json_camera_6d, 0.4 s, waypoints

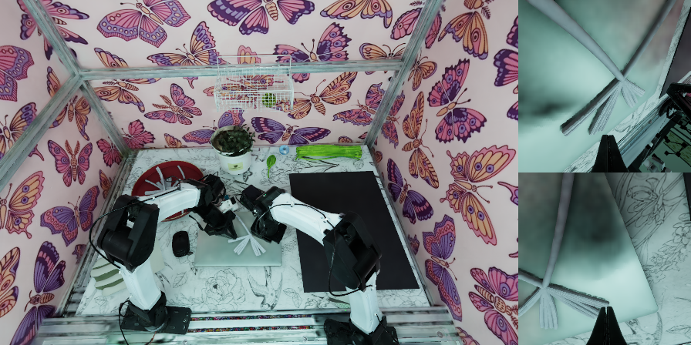R 31 230 865, 1 62 78, 90 34 -28, 0. L -88 222 875, 57 70 42, 78 -30 -55, 0. Camera 881, -2 -62 -78
{"right": {"position": [0.031, 0.230, 0.865], "rotation": [0.440, -0.704, 0.558, 0.898, 0.341, -0.278], "gripper": 0.000}, "left": {"position": [-0.088, 0.222, 0.875], "rotation": [0.260, -0.647, 0.717, 0.778, -0.300, -0.552], "gripper": 0.000}}

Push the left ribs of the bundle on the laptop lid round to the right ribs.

{"right": {"position": [0.027, 0.236, 0.888], "rotation": [0.441, -0.704, 0.556, 0.897, 0.341, -0.280], "gripper": 0.001}, "left": {"position": [-0.089, 0.240, 0.911], "rotation": [0.262, -0.640, 0.722, 0.780, -0.300, -0.550], "gripper": 0.000}}
